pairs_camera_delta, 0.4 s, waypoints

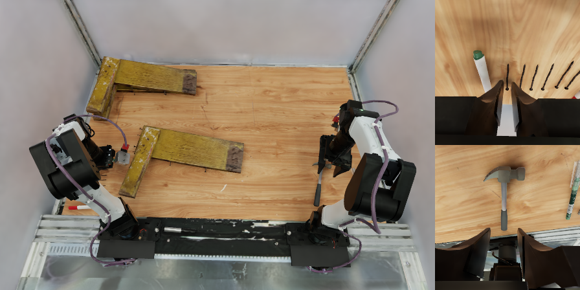R 370 85 919, 0 49 87, 96 24 -14, 45. L -438 84 1002, 10 48 87, 4 87 -49, 11. Camera 934, -1 -48 -88

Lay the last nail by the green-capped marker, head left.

R: position x=+0 y=+0 z=+0 rotation rx=+0.1 ry=+0.0 rz=+0.0 grip=+1 | L: position x=-1 y=-33 z=-59 rotation rx=+0.1 ry=-0.1 rz=+0.0 grip=-1
